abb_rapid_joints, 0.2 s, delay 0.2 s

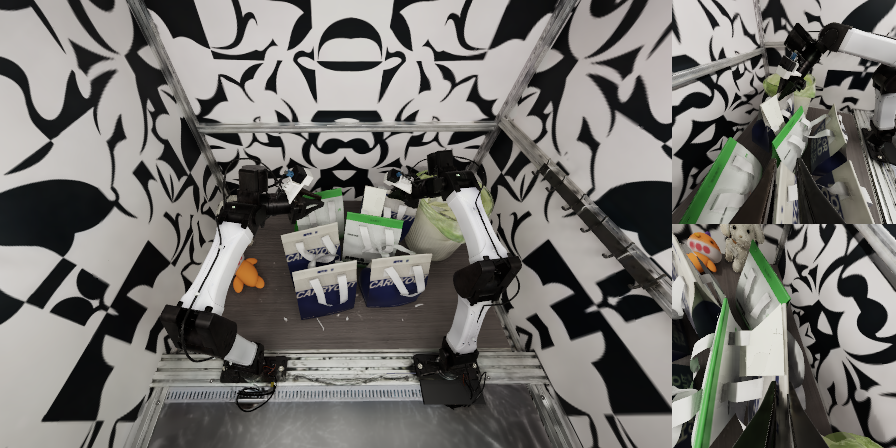R joints 8 114 128 -64 -34 -63, 472 -146 325, 45 64 -62, 89 -26 39, 11. L joints -10 87 95 -34 56 26, 360 100 403, 33 -91 -26, -94 -34 -3, 22. Camera -118 61 893, 63 -2 -78, -1 -100 1
T_ROB_R: MoveAbsJ [8.0,113.6,128.1,-63.5,-34.3,-62.9], vmax, fine, tool0;
T_ROB_R: g_MoveTo 10.6;
T_ROB_L: MoveAbsJ [-9.8,87.2,95.2,-34.4,55.5,25.8], vmax, fine, tool0;
T_ROB_L: g_MoveTo 21.9;

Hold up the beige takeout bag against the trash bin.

T_ROB_R: MoveAbsJ [9.8,106.2,130.7,-61.3,-42.9,-63.5], vmax, fine, tool0;
T_ROB_R: g_MoveTo 0.0;
T_ROB_L: g_MoveTo 22.0;
